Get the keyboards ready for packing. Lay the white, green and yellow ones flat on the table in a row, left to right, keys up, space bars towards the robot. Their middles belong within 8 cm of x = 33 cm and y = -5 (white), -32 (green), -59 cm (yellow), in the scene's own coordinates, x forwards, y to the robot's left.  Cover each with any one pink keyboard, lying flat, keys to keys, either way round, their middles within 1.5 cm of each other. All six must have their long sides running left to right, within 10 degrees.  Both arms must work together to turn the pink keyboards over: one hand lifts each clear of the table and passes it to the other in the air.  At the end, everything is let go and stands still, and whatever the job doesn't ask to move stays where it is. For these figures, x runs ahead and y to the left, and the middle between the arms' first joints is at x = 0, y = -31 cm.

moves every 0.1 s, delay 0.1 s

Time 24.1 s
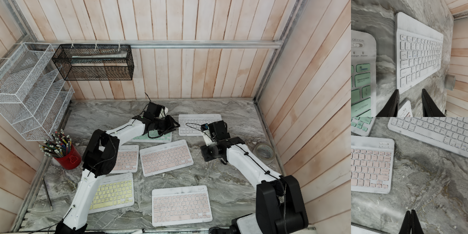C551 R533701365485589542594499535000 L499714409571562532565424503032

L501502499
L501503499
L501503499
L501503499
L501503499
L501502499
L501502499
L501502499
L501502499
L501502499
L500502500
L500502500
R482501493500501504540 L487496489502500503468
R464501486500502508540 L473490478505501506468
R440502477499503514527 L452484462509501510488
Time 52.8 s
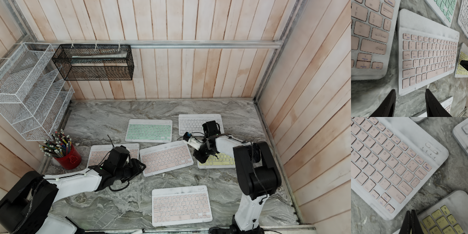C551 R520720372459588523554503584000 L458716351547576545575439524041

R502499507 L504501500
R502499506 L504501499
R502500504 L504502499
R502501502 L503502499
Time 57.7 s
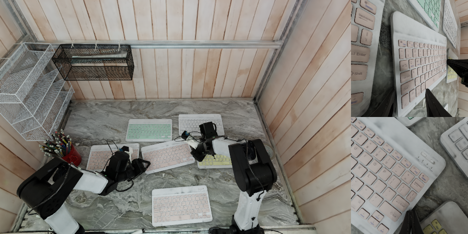C551 R519723378463587533558494581000 L463720358558560556565425514042

R492514475491497501500 L519505485493505486500
R493513477491497501500 L515506484492505491500
R495513478491497501500 L511507483493505494500
R496512479491497501500 L510492485495505492486
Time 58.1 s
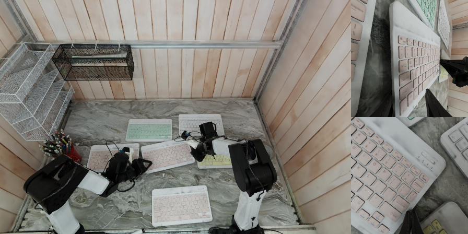C551 R519723378463587533558494581000 L466720358563555556557419515042

R496511480491497501500 L510479486497505489486
R497510481491497501500 L511468490499505487492
R498510481492497501500 L511465496502504487500
R499510483492497500500 L511464500504503486471
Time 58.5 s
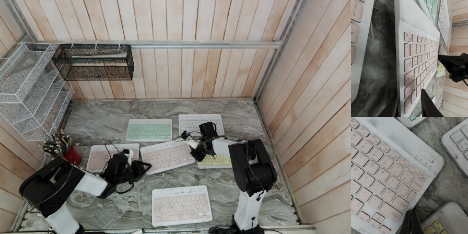C551 R518723377462587532558495582000 L466717355567554552553417518029

R500509483492497500500 L510469499504503485471
R501509484492498500500 L508469500505503485487
R500509484492498501500 L505478498504502489489
R500508485493498501500 L502489495501502493492
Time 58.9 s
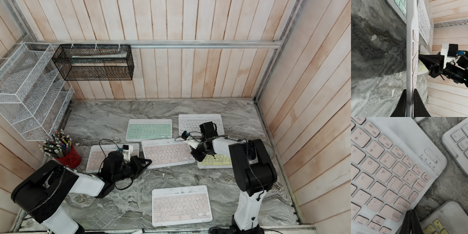C551 R519723377462587532557495582000 L469707356575539553539409512008

R501506485493498501500 L499497493499502497494
R502503487493498500500 L499498493499502499495
R503500489494498500500 L499497494500502499495
R504497490494498500500 L499496495
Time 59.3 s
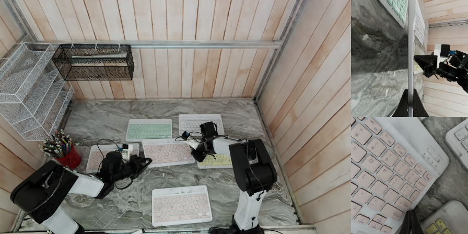C551 R519723376461587530557497582000 L470705356576537554536408512006

R504497493496499500500 L499498495
R502497494497499500500 L499498495
R502497496 L499498495
R502497497 L499499495
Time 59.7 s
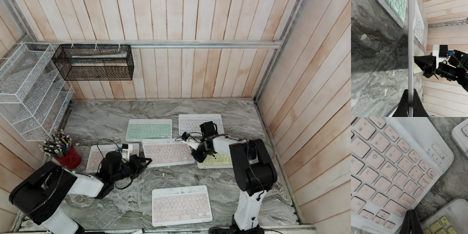C551 R519723374461588526556501583000 L470704356576536554536407511006

R502497497 L499499495
R502497498 L499499495
R502497499 L499499496
R501496501 L500500497
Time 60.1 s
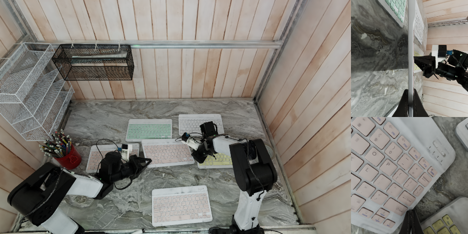C551 R519724373461589524555502583000 L469704356577536553536407511006

R500495502
R500495503
R500495503
R500495503
R500496503
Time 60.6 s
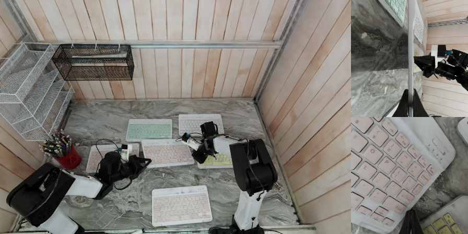C551 R519724373461589523555503583000 L469704355577536553536407511006

R499497502
R500498501
R500499501
hold
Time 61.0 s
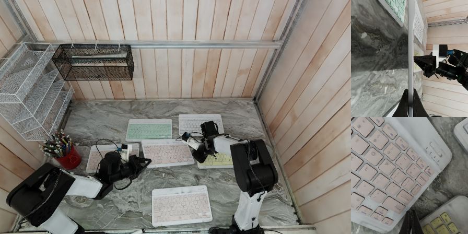C551 R519723373460589524555502583000 L469704355577536553536407511006

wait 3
R506490502
R513478504
R508467499499512507540
R500461491498522515540
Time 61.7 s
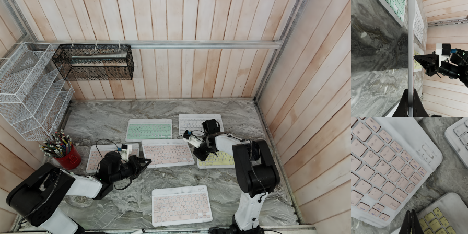C551 R521719375460588526557501583007 L469704355577536553536407511006

R489457480494536526540
R484456474491546535521
R480453476490550542514
R478450481490552546500
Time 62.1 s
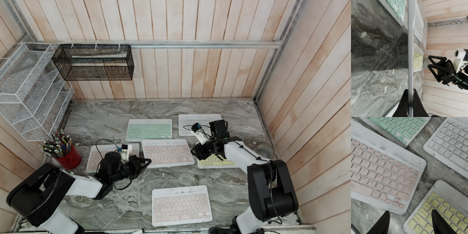C551 R521705371454580539576512564056 L469704355577536553536407511006

R479448485491551550500 L500493500
R481449488491551553500 L500486500
R484450489491550556500 L505470506502498496495
R487450491492550560500 L511455514505495491495
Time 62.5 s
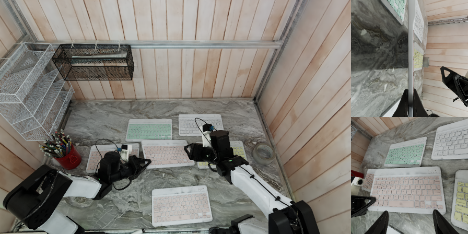C551 R512685361444556561579557521060 L469703354577537551536408512006

R490453493494547561500 L518435523509490482495
R495457495496545562500 L524414530514487474495
R501470499498539554500 L521416531517486471495
R506480502500533547500 L516421531519486469495
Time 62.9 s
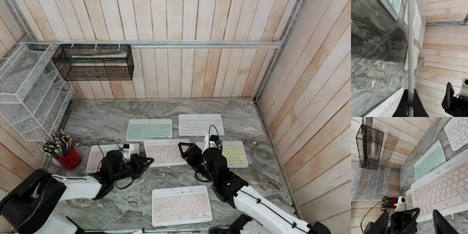C551 R504672354445530578540591493060 L474697354579533552528406518006

R512487507501526532500 L508435527518488475495
R513490509502519520500 L504448523515490481495
R512493509502513512500 L501453519514491486495
R508499506501509506500 L501455516514493488495
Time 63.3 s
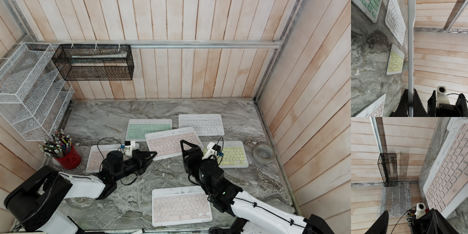C551 R505667354455515588509599488060 L476690357579520558514402515006

R506504504500506503500 L501458515513494489495
R504507503500505501500 L501460514513494490495
R503507501500503500500 L501462513512495491495
R502504500 L502467510511496492495
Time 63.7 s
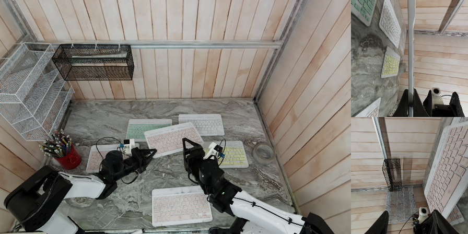C551 R506667355459513590505599488060 L476687359578516561510401513006

L501476506509498494495
L500484502506499496495
L500492501503500498495
L501497500
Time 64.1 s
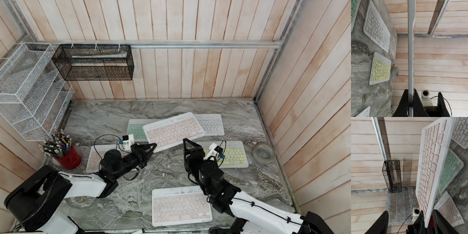C551 R506667355461512591504599488060 L477679362576505565504400504006

hold
hold
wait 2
R498515502504500504500
R496530505508500509500
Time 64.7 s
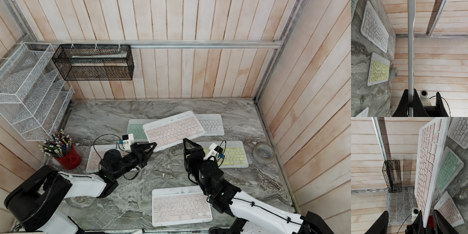C551 R507668355461512591504599489060 L477679362576504565503400503006

R496527505508500508500
R494513509508500508500
R493487514511500512500
R490480522511500512500
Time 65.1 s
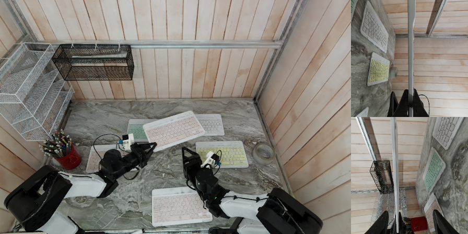C551 R505684356461513591505599488060 L477679362576504565503400503006

R490486525507500508500
R489480525506500507500
R490477518506499507500
R492484515504499505500
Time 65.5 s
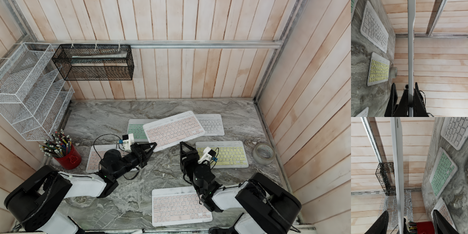C551 R503682362462506592500600493060 L477679362576504565503400503006

R493492514502499503500
R493495515
R493494514
R494494513
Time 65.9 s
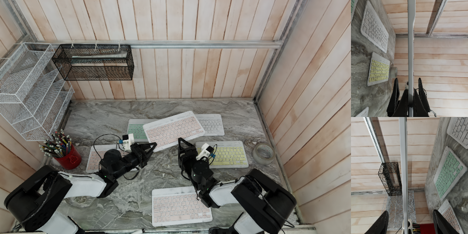C551 R501681366461505592498600494060 L477679362576504565503400503006

R494494512
R494494512501499502470
R495494512501499502470
R496495510501500502460
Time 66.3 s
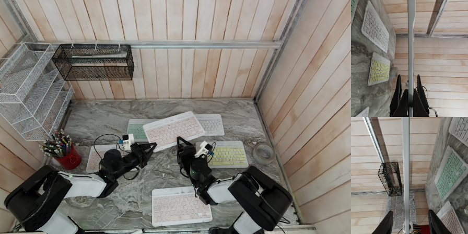C551 R500681368461504592498600495039 L477679362576505565503400504006

R497497508501500501469
R497497506501499501483
R497498505
R497498505
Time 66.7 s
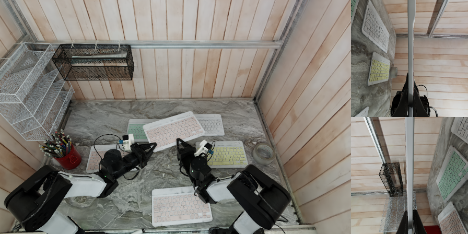C551 R500680369461503592497600495005 L477679362576505565503400504006

R497498505
R498498505
R498498503
R499498502
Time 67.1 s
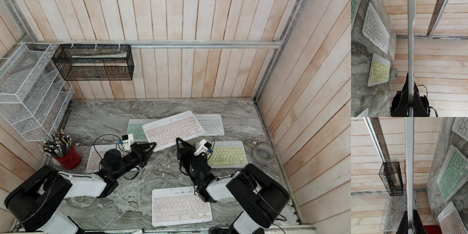C551 R500680370460503592496600495005 L476679362575505566503400504006

R499498501 L501499498
R500498501 L501499498
R500498501 L501499498
L502500497
L502500497
L502500497
L502500497
L502501497
L502501497
L502500498
L502501498501502500519
L502501498501502500519
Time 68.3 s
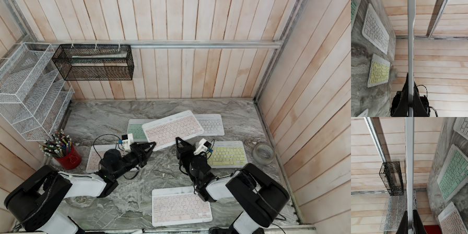C551 R499680370460503591497600496005 L476679362575505566503400503007

L501501498500501500515
R501498499 L495505504497497500500
R501498499 L494506506496495500500
R501498499 L494506506496495500500
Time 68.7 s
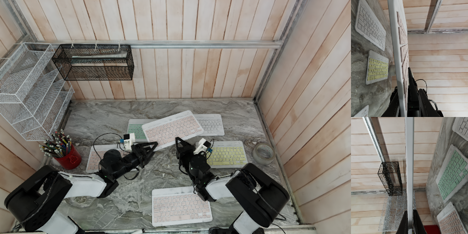C551 R499680370460504591498600495005 L478677360578502562504400499023

R502498499 L482506498496495500500
R501498499 L471505490496496500500
R501498499 L458505480497497500507
R501498499 L451502476497498500507
R509493499504502489496 L457508498495501508516
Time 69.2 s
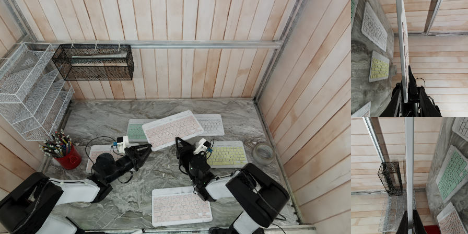C551 R499680370460504592498600495005 L470677357576502565502400500028

R516488498507503476496 L466516520492505515512
R527486496511504458496 L468528547488510526507
R535487495513504445496 L467537558486515533500
R539498495512503434496 L465547560484518537500
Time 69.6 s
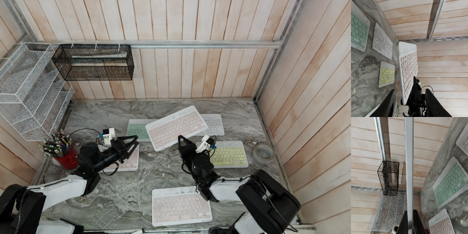C551 R504675370463503593519598504005 L456674368575511566515401500041

R538510495510503428496 L464557553481521538500
R537520494507501425496 L463565546480522538500
R536524493505499423496 L461567542480523537500
R536524492504496423496 L461569534481522535500
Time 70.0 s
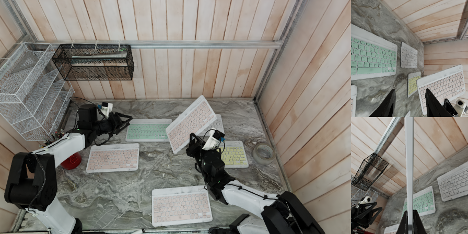C551 R517672370473510596574566514005 L444682397572543554550413502042

R535522492503494424496 L462569526481522532500
R535523491502491425496 L469566510482518527500
R533525491500489425496 L473560501484514522500
R533529490498487425496 L481544485486509515500
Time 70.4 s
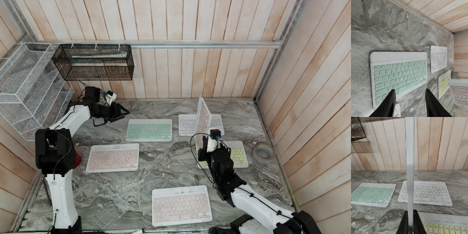C551 R530676369484521597599500516005 L434697415564566538573431497042

R532531490497485426496 L487528482488505509500
R532535490495482427496 L490516482490502505500
R531537491494481428496 L491511487492501503500
R528542491494479432496 L492511489493500502500
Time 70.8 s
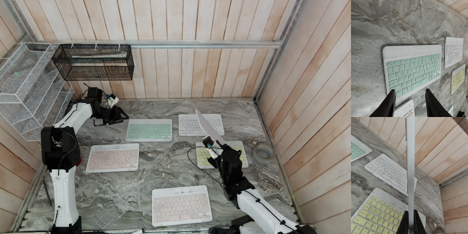C551 R543684367495532595572436526005 L432703413561573531578438495042

R526547492493477435496 L492512490493499502500
R519547494494479447496 L493512491494499501500
R512539497497481458496 L495510493495499501500
R502515502502485475496 L498507495496500500500
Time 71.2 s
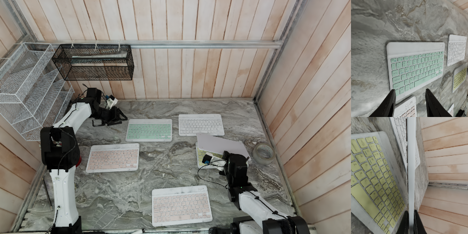C551 R554700364502544590524413543005 L431704412560575528579439497042

R496495506506489487496 L500504497
R494487506507493495496 L501502499
R495489504506495499496 L501498501
R496493502503497501496 L501495502
